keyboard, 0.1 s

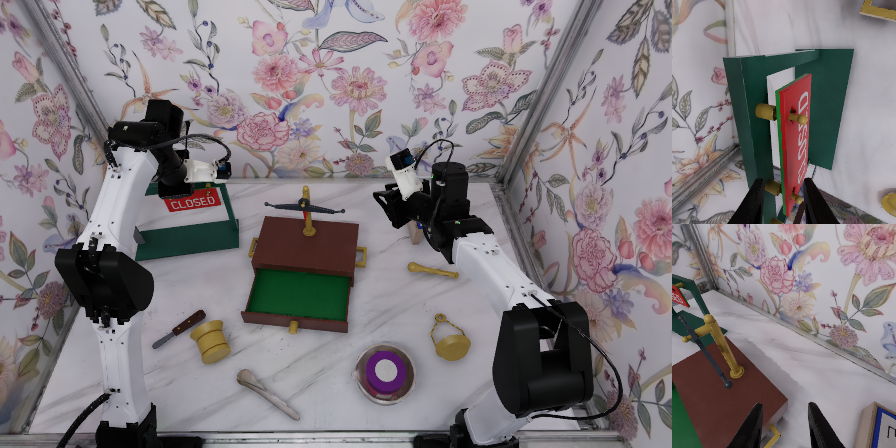R 102 612 601, -58 36 73, 79 0 62, 32. L -343 641 646, -8 90 43, 15 43 -89, 28. Camera 865, 0 77 64, 100 0 0

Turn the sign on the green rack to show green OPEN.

L> f7 w1 x1
